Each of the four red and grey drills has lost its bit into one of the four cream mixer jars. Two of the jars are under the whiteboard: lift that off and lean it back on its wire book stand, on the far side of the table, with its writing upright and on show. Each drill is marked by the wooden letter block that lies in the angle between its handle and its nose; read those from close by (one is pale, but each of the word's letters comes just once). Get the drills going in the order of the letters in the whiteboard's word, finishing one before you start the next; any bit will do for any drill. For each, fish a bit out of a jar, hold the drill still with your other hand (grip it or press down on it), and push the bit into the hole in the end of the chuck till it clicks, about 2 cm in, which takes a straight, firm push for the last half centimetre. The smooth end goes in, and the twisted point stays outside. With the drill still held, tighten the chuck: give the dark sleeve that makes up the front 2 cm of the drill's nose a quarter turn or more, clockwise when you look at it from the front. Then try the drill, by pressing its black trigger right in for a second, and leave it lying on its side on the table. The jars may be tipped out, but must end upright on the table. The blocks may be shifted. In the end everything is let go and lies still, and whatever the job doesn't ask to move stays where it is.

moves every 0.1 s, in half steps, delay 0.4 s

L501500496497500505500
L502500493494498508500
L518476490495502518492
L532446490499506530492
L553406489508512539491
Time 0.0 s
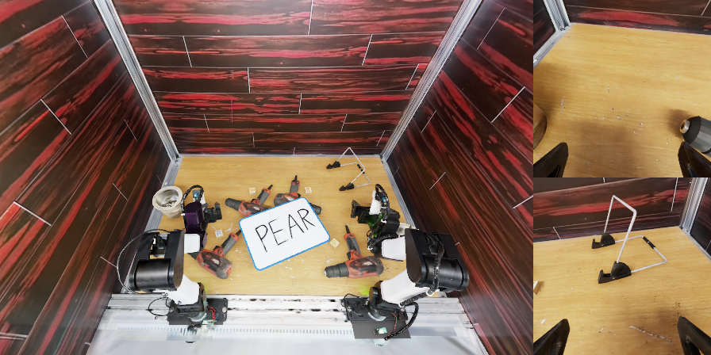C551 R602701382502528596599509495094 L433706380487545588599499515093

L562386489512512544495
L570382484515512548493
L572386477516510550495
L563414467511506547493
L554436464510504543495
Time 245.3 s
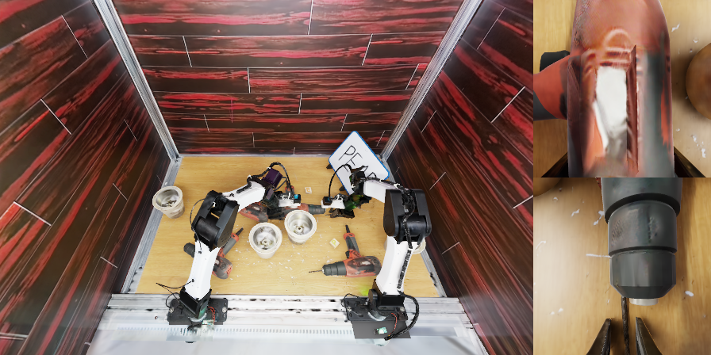C551 R570723378447585505500494600022 L517717378545589511502511401067

R558484538538504482500
R551484536531504484500
R550484532530504482500
R549482528529504485500
R546484525527502485500
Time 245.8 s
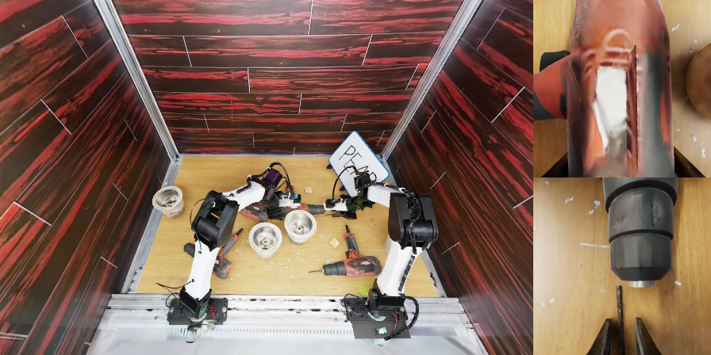C551 R573723379447583516499480598022 L517717378545589511502511401067

R545484521523504486500
R541484516519504486500
R536484516515504487500
R536486516513504488500
R534486514511504488500
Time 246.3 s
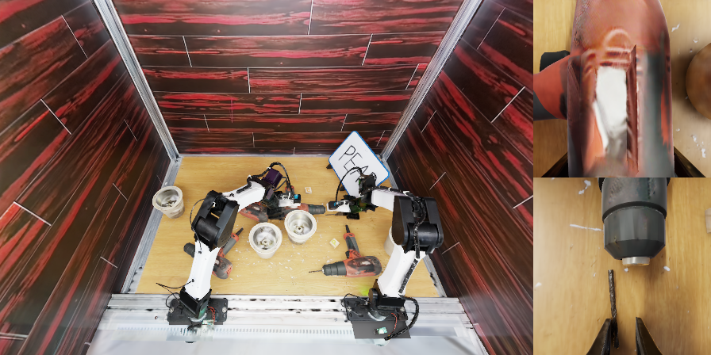C551 R577723381449582525499470595022 L517717378545589511502511401067

R532486515511504488500
R531486513510504491500
R531486513510504491500
R526486510508502491500
R511486507506500494500
R497488503
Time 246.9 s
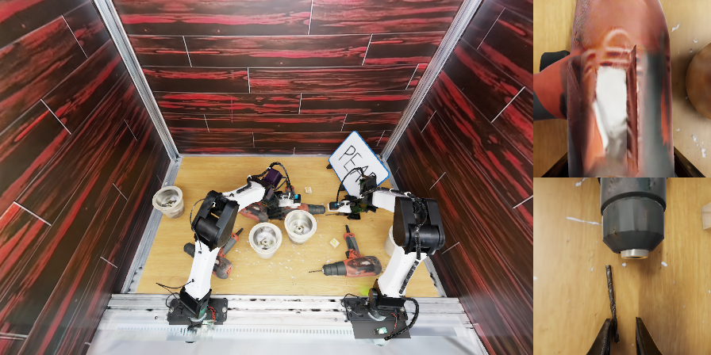C551 R578723381451582528499467594022 L517717378545589511502511401067

R490488501
R485488500502498508500
R485488500501498508500
R487490500501498508500
R489492499500498506500
